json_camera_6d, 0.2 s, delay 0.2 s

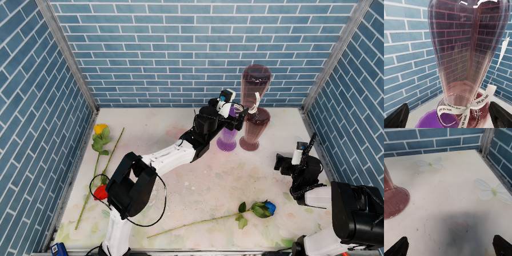R 417 127 945, 12 -41 90, 99 12 -8, 93. L 160 -86 825, 64 -60 48, 76 49 -42, 93. Camera 893, 0 -64 -77
{"right": {"position": [0.417, 0.127, 0.945], "rotation": [0.077, -0.904, -0.421, 0.990, 0.119, -0.075], "gripper": 0.093}, "left": {"position": [0.160, -0.086, 0.825], "rotation": [-0.020, -0.635, -0.772, 0.765, 0.488, -0.421], "gripper": 0.093}}

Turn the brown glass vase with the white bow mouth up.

{"right": {"position": [0.417, 0.127, 0.945], "rotation": [0.077, -0.904, -0.421, 0.990, 0.119, -0.075], "gripper": 0.093}, "left": {"position": [0.166, -0.092, 0.813], "rotation": [-0.036, -0.598, -0.800, 0.748, 0.515, -0.418], "gripper": 0.093}}
